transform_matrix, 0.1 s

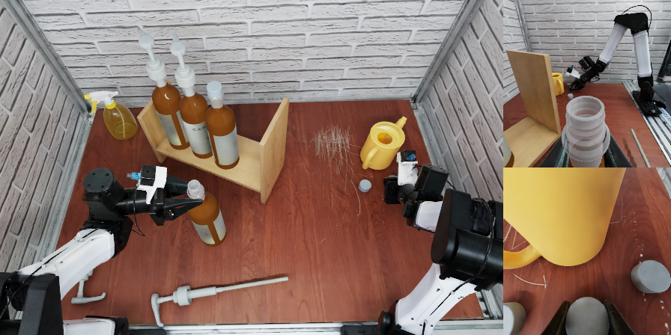R 415 -417 24, 76 1 -65, 1 -100 -1, 31. L 275 113 249, 8 -100 0, -100 -8 1, 29. Camera -49 -22 892, 52 2 -86, -2 -100 -3
right matrix: 0.646 0.014 0.764 0.415 0.004 -1.000 0.015 -0.417 0.764 -0.006 -0.646 0.024; gripper: 0.031
left matrix: 0.008 -0.997 0.078 0.275 0.000 -0.078 -0.997 0.113 1.000 0.008 -0.001 0.249; gripper: 0.029

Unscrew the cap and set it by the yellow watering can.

right matrix: 0.645 -0.002 0.764 0.415 -0.002 -1.000 -0.001 -0.419 0.764 -0.001 -0.645 0.023; gripper: 0.000
left matrix: 0.008 -0.997 0.079 0.275 0.000 -0.079 -0.997 0.112 1.000 0.008 -0.001 0.249; gripper: 0.000
